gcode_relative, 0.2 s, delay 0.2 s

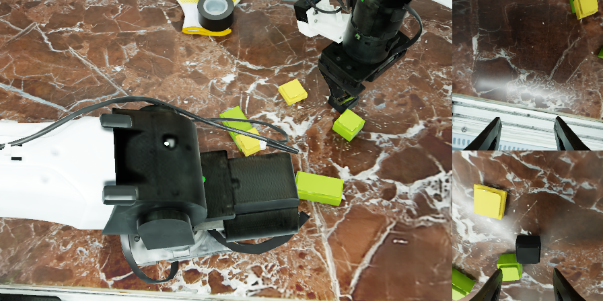R 344 -158 55, 0 0 -100, 70 -71 0, 56. L 92 52 123, 26 3 -97, 21 -98 3, 54. Camera -116 -4 711, 47 3 -88, 5 -100 0

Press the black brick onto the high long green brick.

T1 G91 G1 X0.6 Y1.2 Z-9.4 A0.0 B0.0 C0.0 S56.2
T2 G91 G1 X0.0 Y0.0 Z0.0 A0.0 B0.0 C0.0 S53.6
